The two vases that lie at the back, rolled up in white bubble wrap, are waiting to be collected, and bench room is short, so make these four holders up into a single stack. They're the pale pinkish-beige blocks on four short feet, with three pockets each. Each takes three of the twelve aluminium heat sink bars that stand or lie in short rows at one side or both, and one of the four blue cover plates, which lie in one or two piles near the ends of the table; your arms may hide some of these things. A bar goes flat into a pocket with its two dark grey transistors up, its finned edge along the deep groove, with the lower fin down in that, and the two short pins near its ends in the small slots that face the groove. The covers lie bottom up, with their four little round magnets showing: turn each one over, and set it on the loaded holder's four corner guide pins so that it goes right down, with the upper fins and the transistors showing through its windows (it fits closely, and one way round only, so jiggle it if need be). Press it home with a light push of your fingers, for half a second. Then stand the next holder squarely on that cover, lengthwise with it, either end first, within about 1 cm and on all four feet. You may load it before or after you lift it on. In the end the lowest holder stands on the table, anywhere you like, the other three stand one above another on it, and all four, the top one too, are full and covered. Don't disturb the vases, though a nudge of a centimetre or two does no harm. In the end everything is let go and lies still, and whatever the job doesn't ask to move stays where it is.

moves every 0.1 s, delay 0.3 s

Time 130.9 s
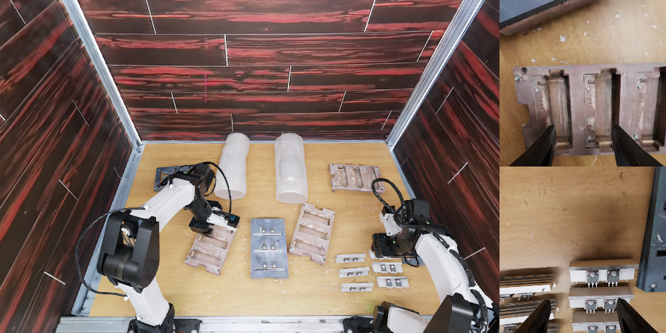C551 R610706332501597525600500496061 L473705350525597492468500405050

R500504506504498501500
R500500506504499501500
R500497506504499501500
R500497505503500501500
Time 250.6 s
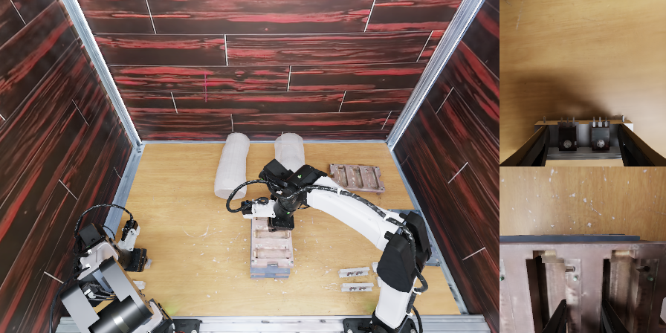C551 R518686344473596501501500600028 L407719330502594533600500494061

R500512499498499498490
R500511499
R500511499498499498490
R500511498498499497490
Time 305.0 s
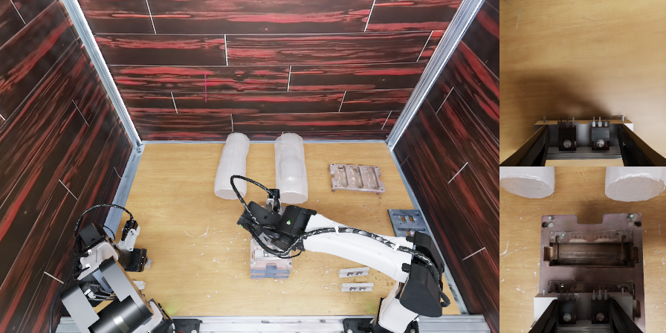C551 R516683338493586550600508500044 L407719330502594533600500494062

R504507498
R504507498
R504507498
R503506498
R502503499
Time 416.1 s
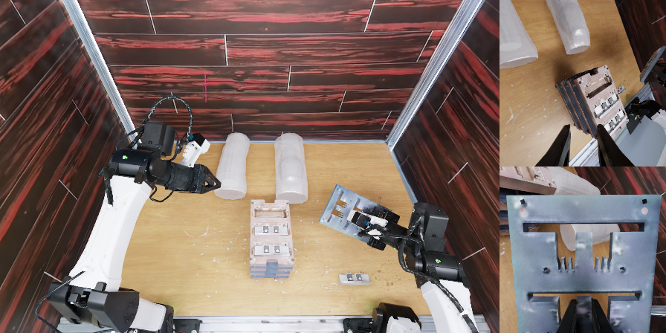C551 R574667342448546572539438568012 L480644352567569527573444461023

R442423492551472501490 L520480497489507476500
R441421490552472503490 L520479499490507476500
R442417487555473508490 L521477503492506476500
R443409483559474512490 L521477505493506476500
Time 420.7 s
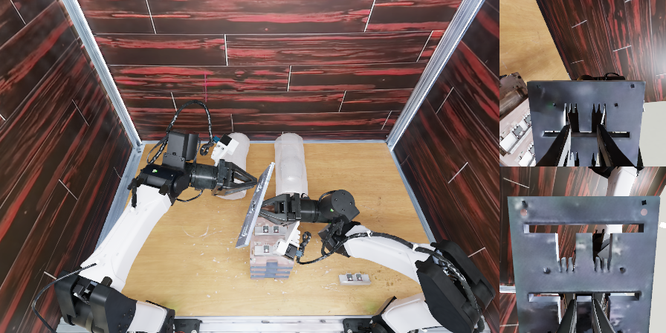C551 R504639331402479493522408469012 L505636347596527503526409469023

L504498501
L501498502
L500497503
L500497502
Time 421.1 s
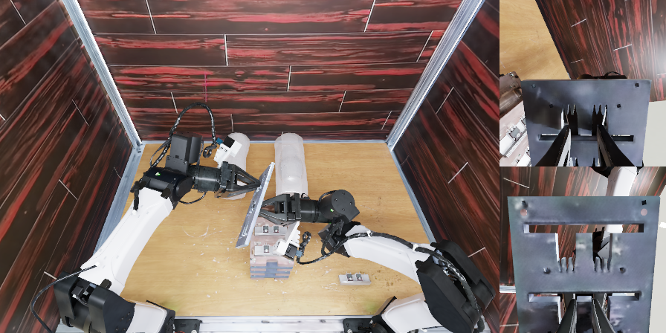C551 R504639331402479493522408469012 L507636346596527503526409469023

L500497502
L500497501
L500497501
L500498501
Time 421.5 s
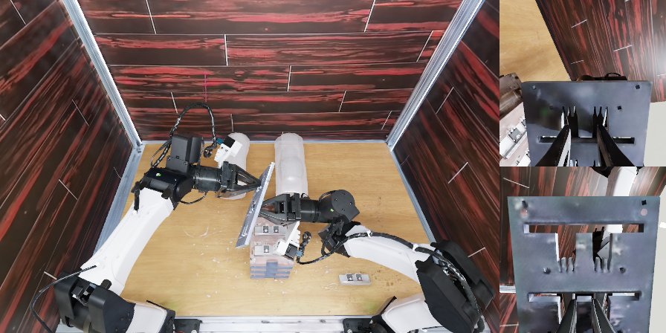C551 R504639331402479493522408469012 L507636346596527503526409469023

hold
hold
hold
L502500499
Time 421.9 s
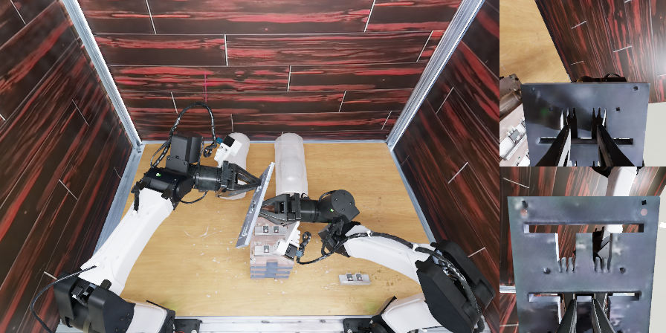C551 R504639331402479493522408469012 L507636346596526504526409468023

L505502498
L505502498
L505503499
L505503500
L504503500
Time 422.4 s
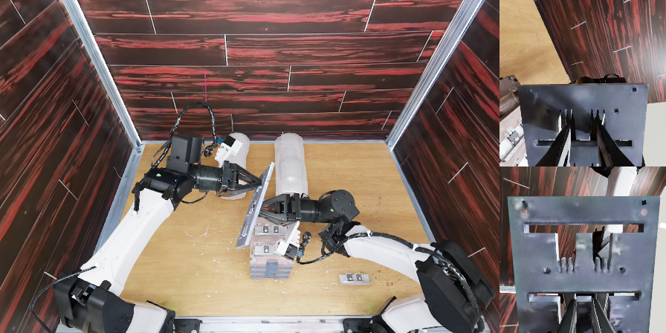C551 R504639331402479493522408469012 L508636346596526504526409468023

L503504500
L501502501
L500502501
L500502500
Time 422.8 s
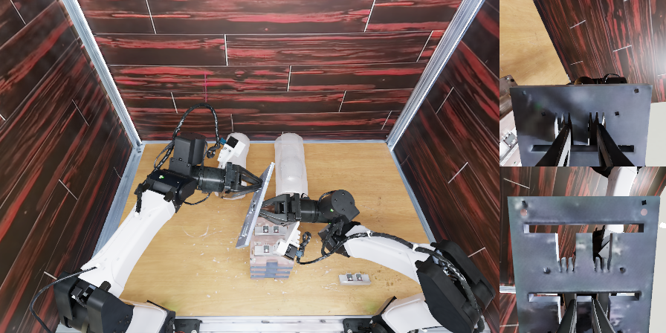C551 R504639331402479493522408469012 L509636346596526504526409467023

L500502500
L500502500
L500502500
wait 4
L500500500500500500477
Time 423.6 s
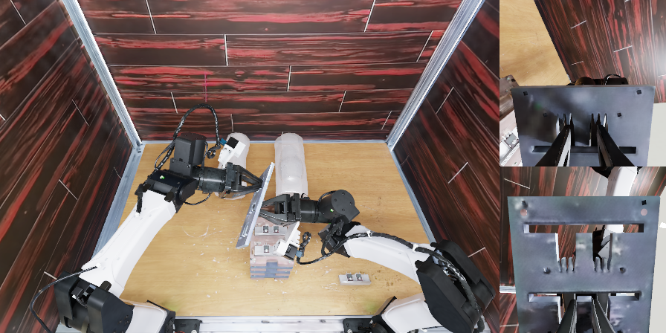C551 R504639331402479493522408469012 L510636346596526504526409468023

L500500500500500500477
L500499500500501499488
L500499499500501499489
L500499499500501499489
hold
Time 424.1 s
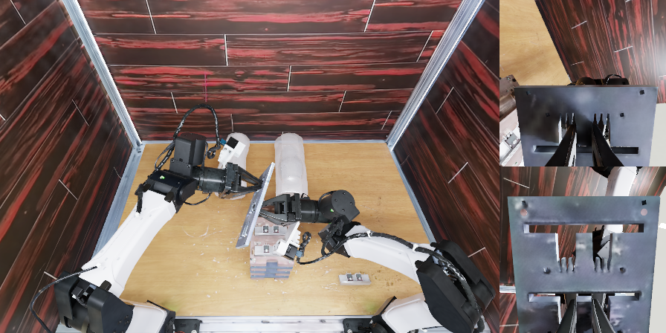C551 R504639331402479493522408468012 L510637346596526504526409468012

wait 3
R500500500500500500514
R500500500500500500512
R500500500500500500510
L500497499
L501497499
L501497500
R506503499 L500497500
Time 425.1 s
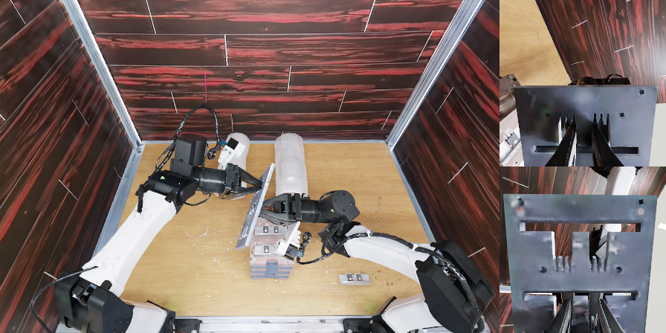C551 R504639331403479493523408468023 L510637346596526504526409469012

R512506497 L500497501
R523509493 L500498501
R533509489 L501498500
R529499494488501498539 L484516500501495514490
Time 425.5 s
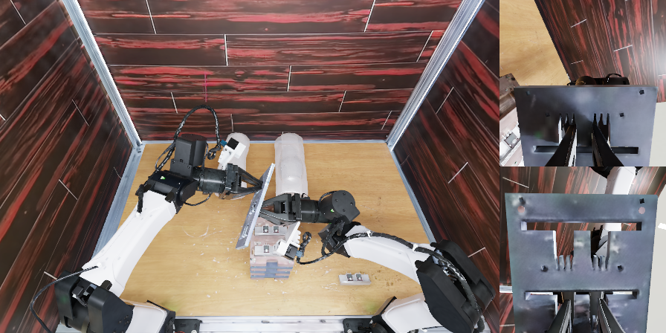C551 R505639331403479493522408468023 L510637346596526503526409469012

R519490500476503496539 L468534500500490527490
R520503500460508494522 L448542503502484540490
R526524502447513492500 L434548507503480547490
R532546502439517490500 L426547508504478551490
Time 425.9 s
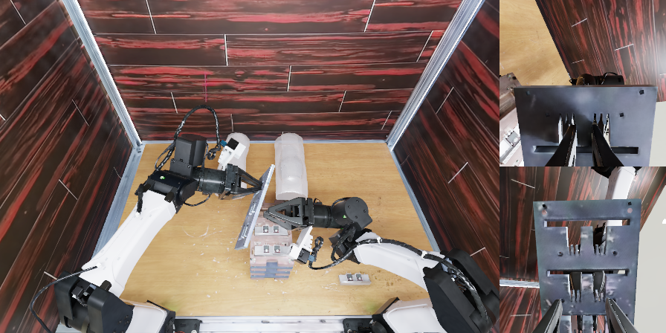C551 R513642330402480496520406472051 L509638345595529504529410467012

R534558504435518488500 L422545507504477552490
R535561505435521489500 L420542505505476552490
R537564503434523490500 L418537505506476552490
R539566500435525491500 L420532504507476550490
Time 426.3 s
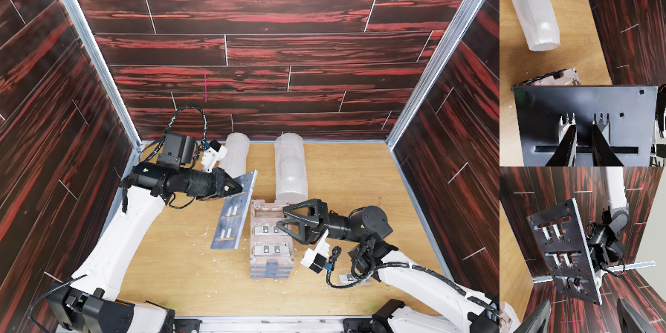C551 R522643327402486513515401509062 L493647349575561524566430471012

R541567499436527492500 L423532503506477548490
R542567497438529493500 L436533498502482540490
R543566494440530494500 L450532494499487533490
R545563493443533495500 L465521495499491523490
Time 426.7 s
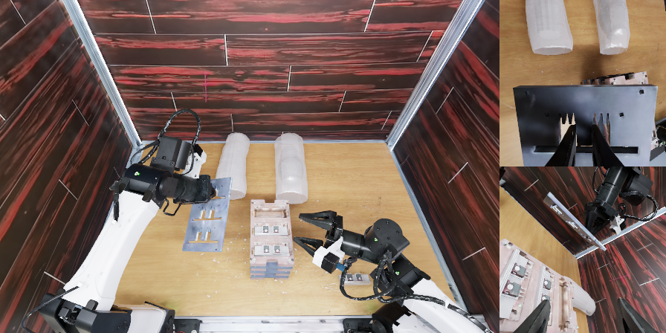C551 R533654326407505536517418555062 L473655352536583542593467485012

R546555491446535496500 L475512495499494516490
R547547490451537497500 L482504496500496511490
R547542489454539498500 L485503496500497509490
R548541489457541498500 L487503495500497508490
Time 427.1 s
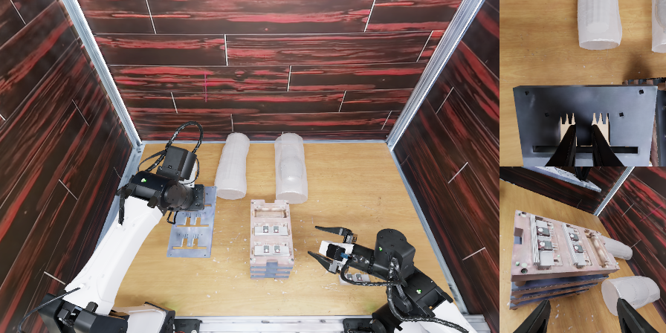C551 R546670324421533551534454582062 L462663352510589544599491495012

R548540488459543497500 L487503495499498508490
R548539489463545496500 L489503495499498507490
R548539489465546495500 L491503496499499505490
R547539490468546494500 L494503497499499504490
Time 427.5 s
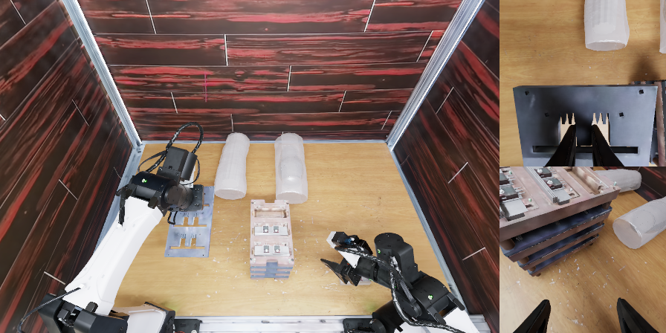C551 R558683322443559557563487577062 L461663352506589546600495497012

R545537491471546493500 L497502498
R541536493475542492500
R537536494478539492500
R529534494483529493500
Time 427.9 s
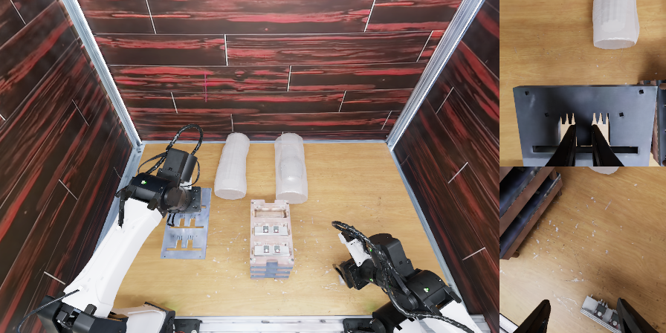C551 R571695319471581551589504545062 L458664351501589545600500498012

R522533493487521494500
R513527493492512496500
R508520495496506498500
R504511498499503499500
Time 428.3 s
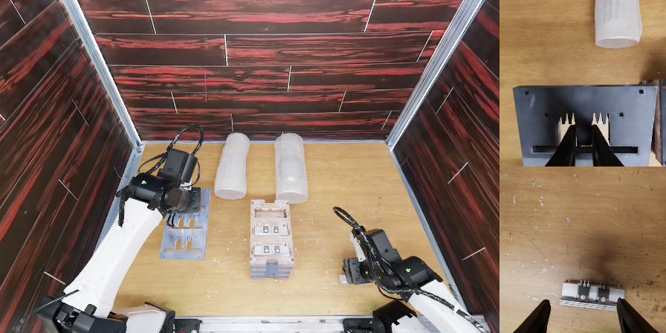C551 R581706318494593537599502511062 L458664351500589545600501499012

R503506499
R502502500
R502502499
R502503498
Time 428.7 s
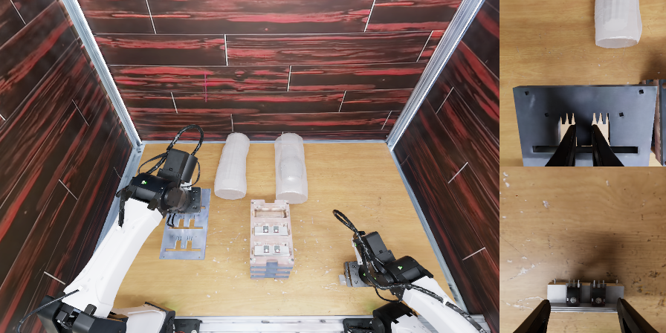C551 R583712316498595532600500505062 L458664351500589545600501498012

R502503498
R502503498
R502501498
hold
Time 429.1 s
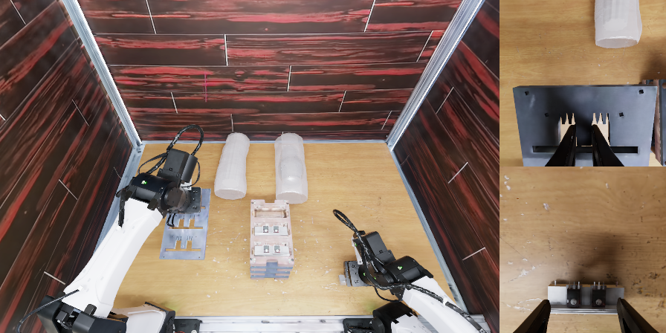C551 R583712316499595532600500505062 L458664351500589545600501498012

hold
hold
hold
hold
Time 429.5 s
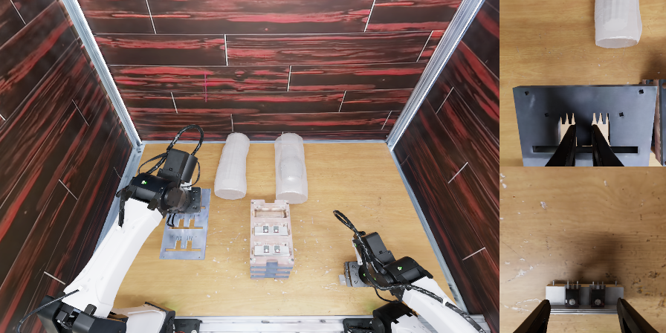C551 R584712316499595532600500504062 L458664351500589545600501498012

R501506497
R502510496
R502510497
R500508501
R498506504
R497507505
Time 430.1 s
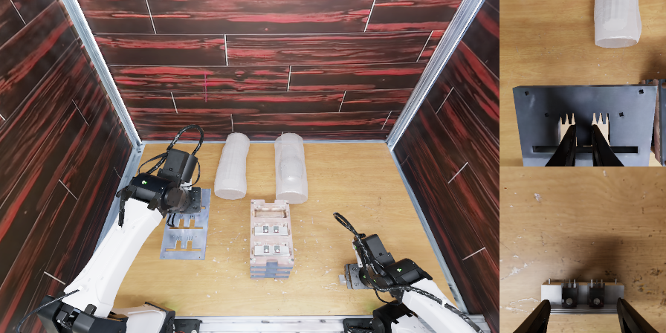C551 R584715315500595531600499503062 L458664351500589545600500498012

R497507505
R498507504
R498507503
R498505502
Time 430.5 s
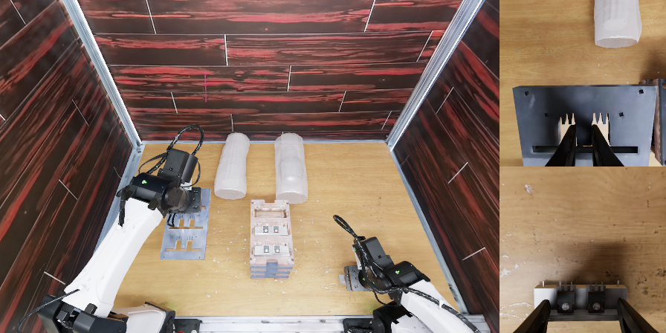C551 R585717314500595531600499503062 L458664351500589545600500498012

R499503500
R499502499
R499502499
R499502499
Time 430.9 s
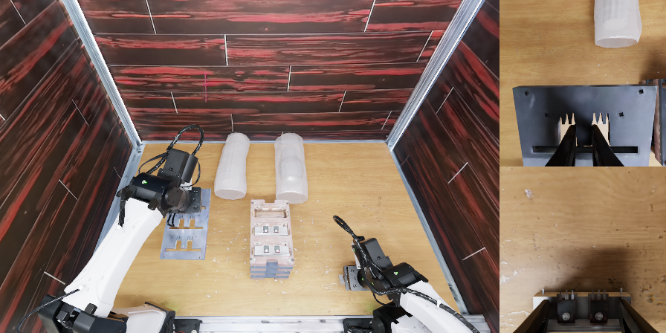C551 R584718315499594533600500503062 L458664351500589545600500498012

R500502499
hold
R500502499
R500502499
R500502499499500500460
R499502499499500500460
R501502498499500500460
R501499497499500500460
R501499497499499500460
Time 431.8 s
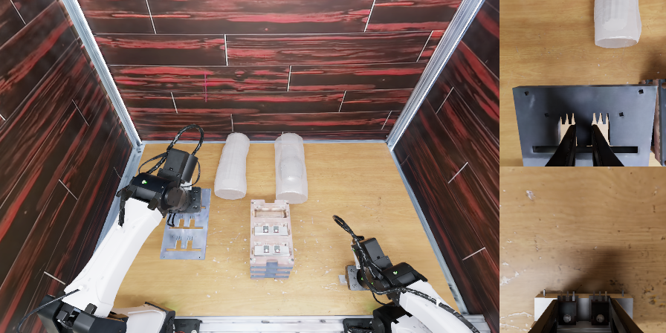C551 R584719316499594533600500503045 L458664351500589545600500498012

R501499497
R504487492497501499490
R507475487494503497490
R500456494496505498490
R492442505501506499490
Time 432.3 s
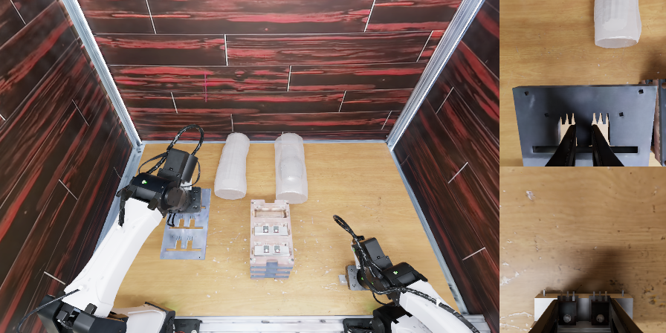C551 R584719316499595533600501503044 L458664351500589545600500498012

R476432516504505500490
R465430521505505500490
R459428523504505500490
R458428524505506501490
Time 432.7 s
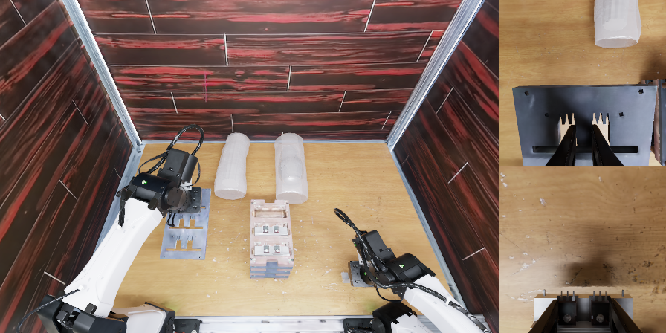C551 R582707315501595530600499501044 L458664351500589545600500498012

R458426525506506501490
R458426525506506501490
R451429529508505503490
R446436533509505504490
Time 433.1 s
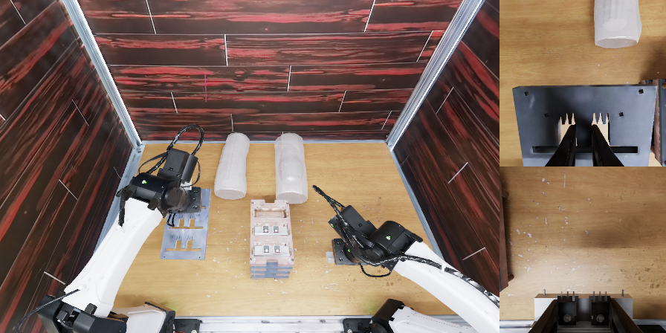C551 R567686324500595532600499503044 L458664351500589545600500498012

R439455535509505503490
R434470537509505503490
R432481537509504503490
R430484539509504504490
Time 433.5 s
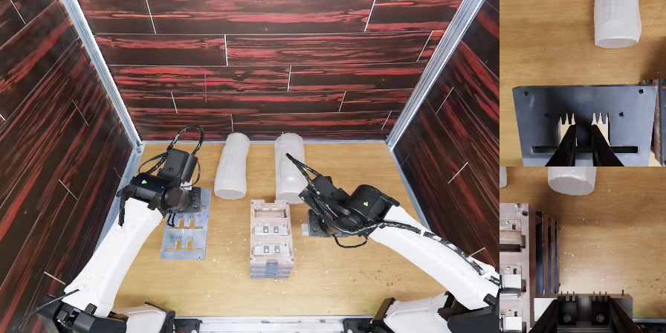C551 R547665335496592539600503501044 L458664351500589545600500498012

R444489532509503505490
R458494524508503505490
R482501511506502503490
R491500506506502504490
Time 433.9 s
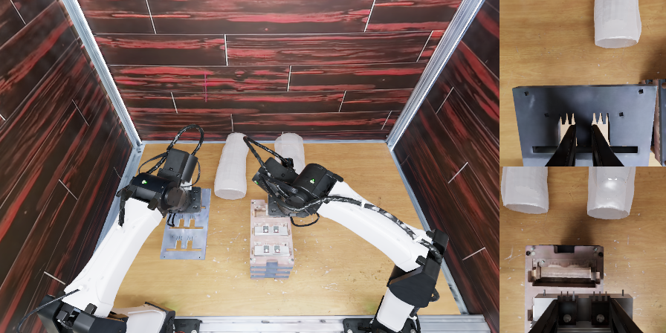C551 R522662348495590544600505501044 L458664351500589545600500498012

R498500503505502503490
R502500500504501502490
R501489501505501504490
R500483502506501505490
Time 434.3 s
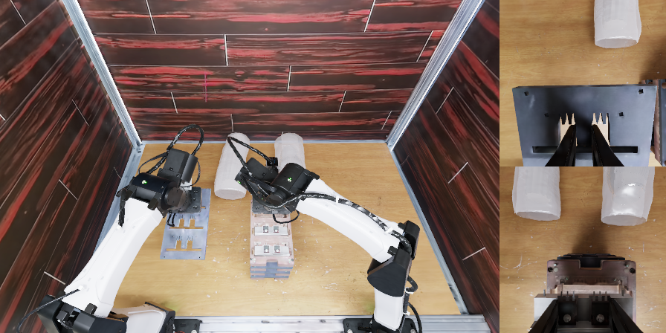C551 R515668351496589545600505500044 L458664351500589545600500498012

R499478502507501506490
R500478501506501505490
R501479501506501505490
R501480501506501504490
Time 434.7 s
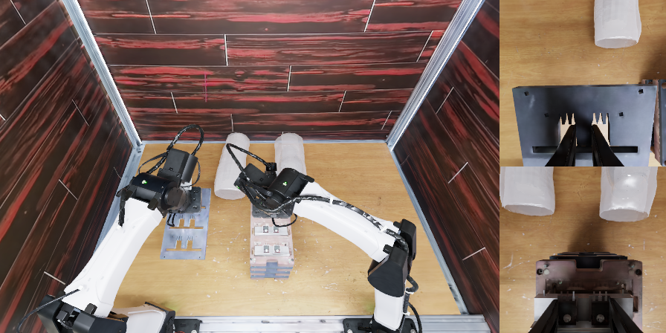C551 R516672351498590544600503500044 L458664351500589545600500498012

R500481501505501504490
R500487501504500503490
R499494502
R498498502
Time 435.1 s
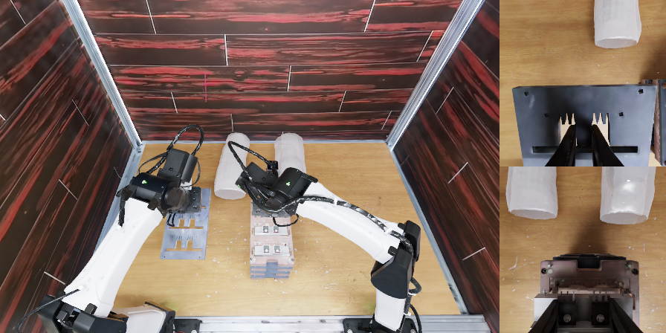C551 R516669351496588546600505499044 L458664351500589545600500498012

hold
hold
hold
hold
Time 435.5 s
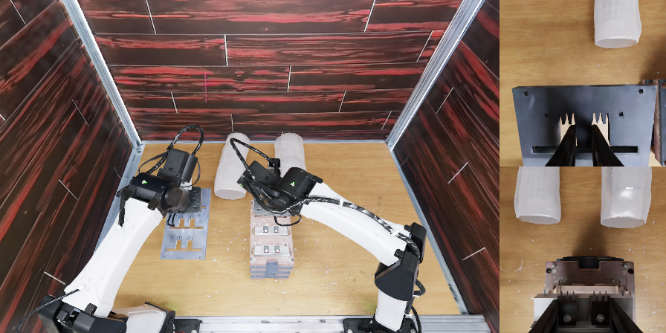C551 R516666351494587549600507499044 L458664351500589545600500498012

R500504500
R501509501500499499490
R501513500
R502516500
R502510500
R501507501
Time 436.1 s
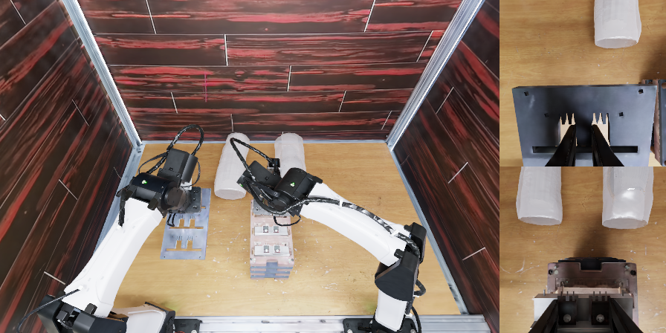C551 R516667351493587549600508499044 L458664351500589545600500498012

R501506500
R502507500
R503507500
R504505499
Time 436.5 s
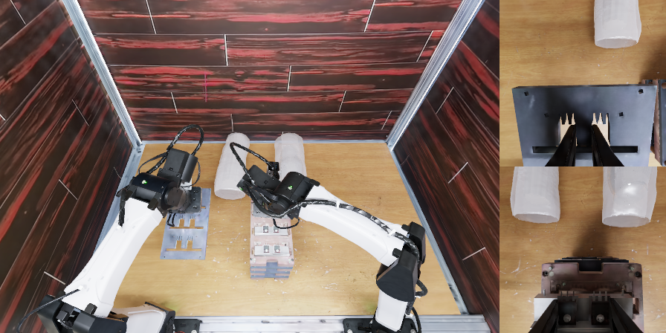C551 R516670351494587549600508499044 L458664351500589545600500498012

R506504497
R507503496
R508502496
R506502497
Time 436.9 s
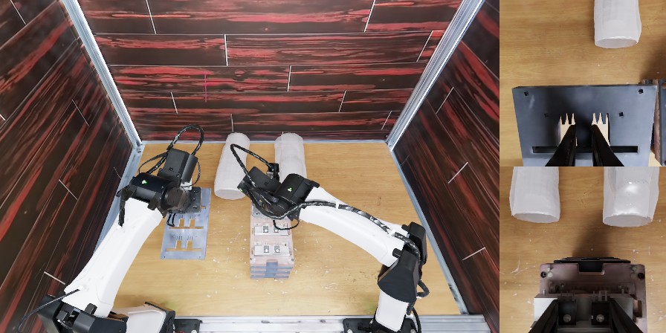C551 R516672351494587549600508499044 L458664351500589545600500498012

R504503498
R503504499
R503504499
R503505499
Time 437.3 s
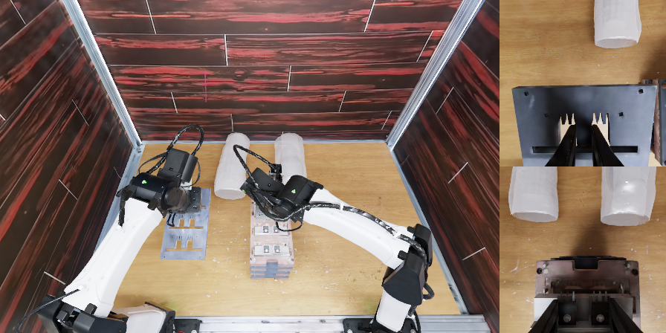C551 R517671350493587550600508499044 L458664351500589545600500498012

R503505499
R503504499
R502501499
hold
hold
